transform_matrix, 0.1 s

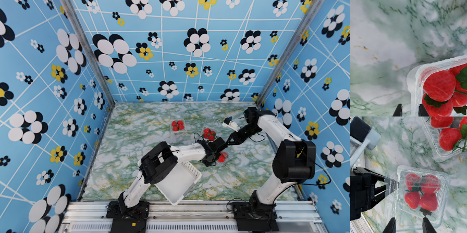R 306 -221 139, -4 53 -85, 62 -65 -44, 28. L 255 -139 40, 25 -34 -91, 52 -74 42, 19. Camera -117 71 885, 63 1 -77, 0 -100 -1
right matrix: 0.785 0.618 -0.041 0.306 0.542 -0.653 0.529 -0.221 0.301 -0.438 -0.848 0.139; gripper: 0.028
left matrix: 0.815 0.524 0.246 0.255 0.579 -0.742 -0.339 -0.139 0.005 0.419 -0.908 0.040; gripper: 0.019

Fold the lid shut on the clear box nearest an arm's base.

right matrix: 0.785 0.616 -0.062 0.302 0.551 -0.649 0.524 -0.220 0.283 -0.446 -0.849 0.118
left matrix: 0.814 0.509 0.280 0.247 0.581 -0.713 -0.393 -0.129 -0.001 0.483 -0.876 0.105
